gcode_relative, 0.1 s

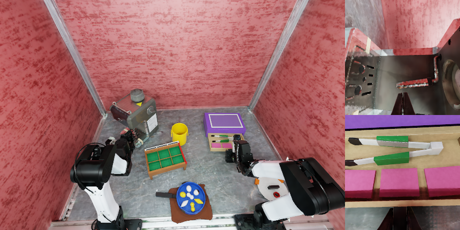R 338 -279 31, 71 -5 -70, -7 -100 1, 14. L 446 306 118, 99 8 -14, 15 -8 99, 0. Camera -99 62 803, 70 -1 -71, -4 -100 -2

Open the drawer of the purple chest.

T1 G91 G1 X-1.0 Y-0.1 Z-0.9 A0.0 B0.3 C0.0 S54.0
